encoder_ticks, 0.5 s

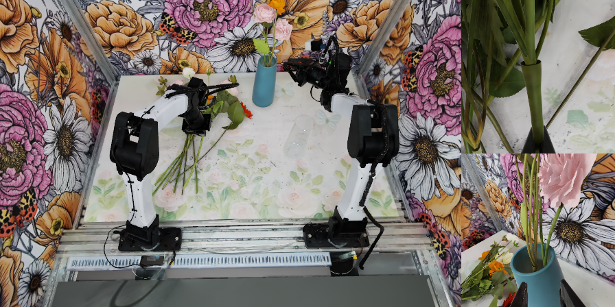R joints 0 119 79 35 -50 10, 557 -181 239, 65 76 -4, 73 -64 -23, 30. L joints -20 117 90 -56 8 -15, 380 138 67, 6 -17 -98, -11 -98 16, 4. Camera -160 22 888, 48 1 -88, -1 -100 -2
2043,3401,2952,2446,1480,2162,30,1823,3376,3069,1408,2142,1880,4

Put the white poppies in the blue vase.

1966,3239,2787,2474,1445,2121,49,1864,3397,3161,1281,2275,1945,0
